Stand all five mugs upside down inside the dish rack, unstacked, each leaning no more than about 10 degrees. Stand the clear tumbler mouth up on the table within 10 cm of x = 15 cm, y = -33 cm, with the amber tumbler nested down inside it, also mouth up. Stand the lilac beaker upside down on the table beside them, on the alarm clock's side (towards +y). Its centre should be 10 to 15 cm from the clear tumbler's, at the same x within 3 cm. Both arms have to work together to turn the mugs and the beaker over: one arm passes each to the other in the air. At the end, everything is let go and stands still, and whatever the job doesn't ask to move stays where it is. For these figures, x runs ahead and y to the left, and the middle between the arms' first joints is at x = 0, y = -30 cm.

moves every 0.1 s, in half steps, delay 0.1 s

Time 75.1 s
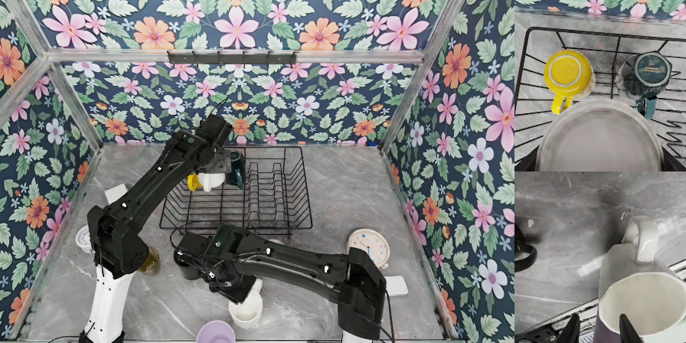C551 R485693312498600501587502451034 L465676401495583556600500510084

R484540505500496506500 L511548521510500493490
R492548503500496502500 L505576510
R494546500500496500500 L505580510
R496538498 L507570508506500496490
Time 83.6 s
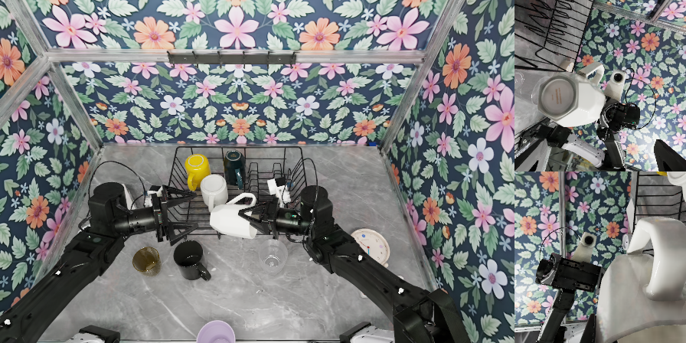C551 R490661349404513525515599506007 L464660350592518534507405532095

R506420502540496521494 L497492488510504495500
R506424504539496519494 L497492488510504497500
R506422500539498519494 L497494490508502497500
R504416496541496519494 L500492494506502498500
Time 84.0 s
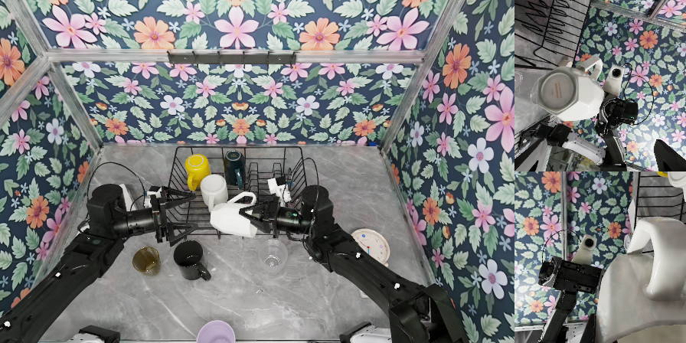C551 R491662351404512525514599504007 L464659348593516533506405529095

R504412494541496519494
R502410494543496519494
R504410494543498519494
R504412494543498519494 L500504502
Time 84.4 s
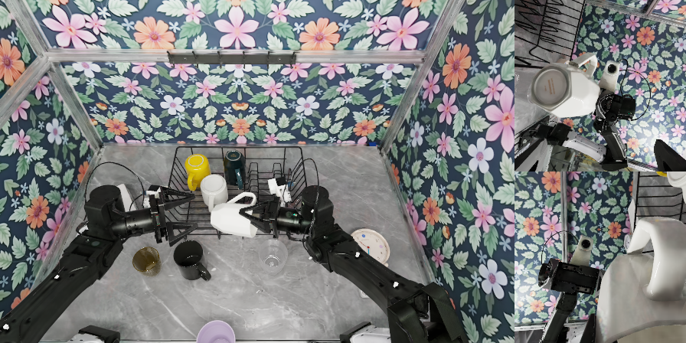C551 R491662351404511525513599505007 L464658348593515533506404527095

R504416494541498517494 L498504502
R504422494537498516494
R502432494533498514494
R500444496527500510494
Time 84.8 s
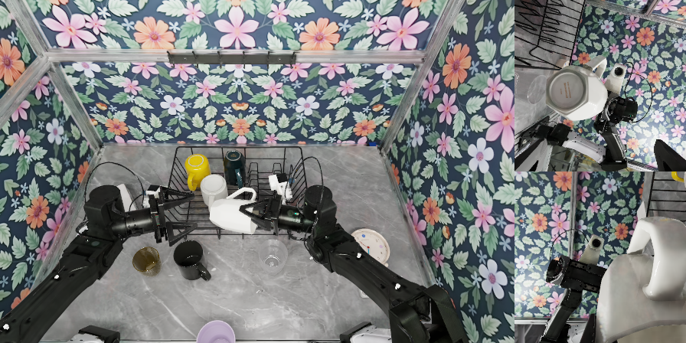C551 R491656350403505524509599514007 L464658348593515533506404527095

R500458500521500509494
R500470504514502505494
R498478504510502503494
R498486504506502502494
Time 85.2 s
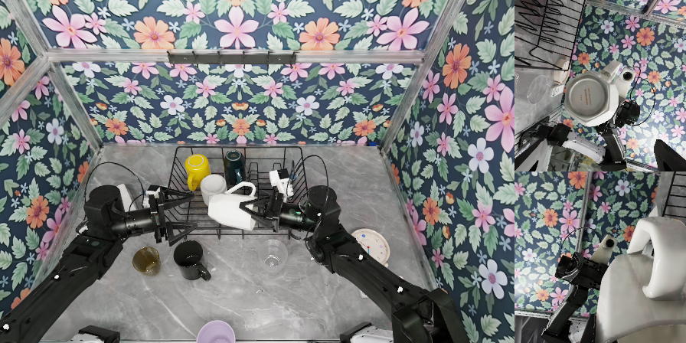C551 R491652349403501524506598521007 L464658348593515533506404527095

R500492504
hold
hold
hold
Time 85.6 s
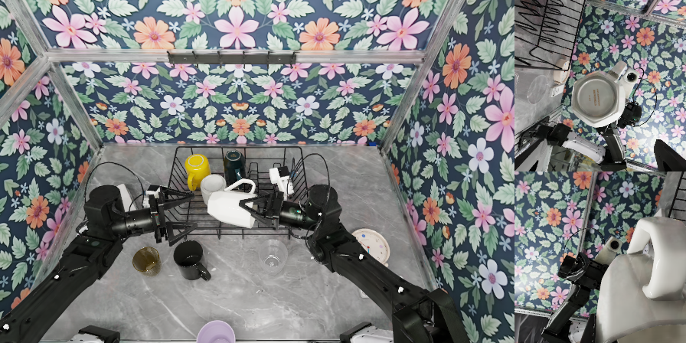C551 R491651350403499524505597523007 L464658348593515533506404527095

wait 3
R500504502 L509486511510490497500
L516472525518478495500
R500504502 L539480509520484493500
L557488490520494493500
L553492482516498493500
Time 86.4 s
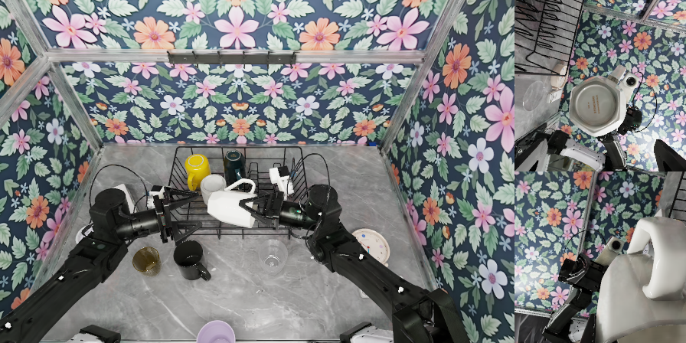C551 R491651350403499524505597523007 L469660348592513536504403525095

L538490503514496495500
L528488524512494495500
L527490536510492495500
L529486536510494495500
